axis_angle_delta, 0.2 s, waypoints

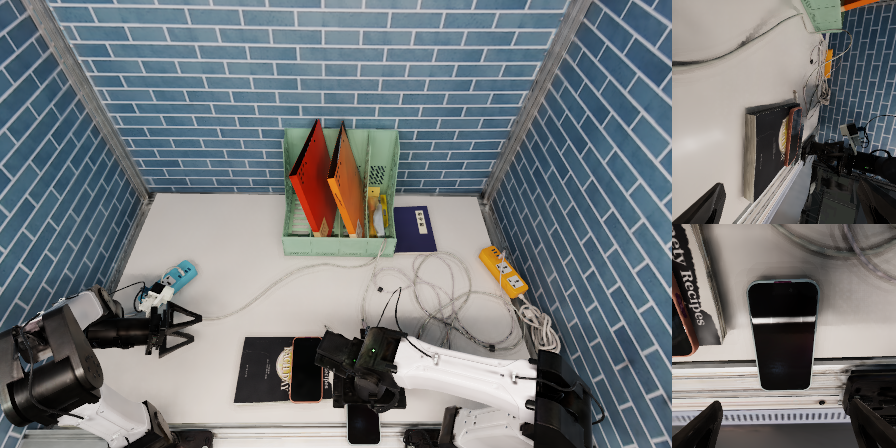R 79 -120 101, -1 0 -100, -2 -100 0, 89. L 221 267 121, 23 -87 -43, 11 -41 90, 90. Camera -115 -45 905, 63 -2 -77, -1 -100 1

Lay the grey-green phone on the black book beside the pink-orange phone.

right position: 0.0 0.1 -0.8; rotation: 0.35 -0.92 0.18 0.1; gripper: 9.0
left position: 0.0 0.0 0.0; rotation: -0.86 -0.04 0.50 0.1; gripper: 9.0
